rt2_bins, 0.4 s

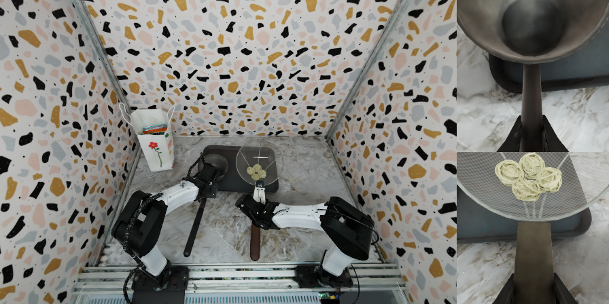R 295 -78 69, 75 -10 -65, -13 -99 1, 37. L 345 146 68, 47 -6 -88, -13 -99 0, 18. Camera -122 70 901, 64 -2 -77, -2 -100 2

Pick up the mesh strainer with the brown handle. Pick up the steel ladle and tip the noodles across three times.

0 128 128 128 128 128 128 255 127 133 136 129 129 128 255
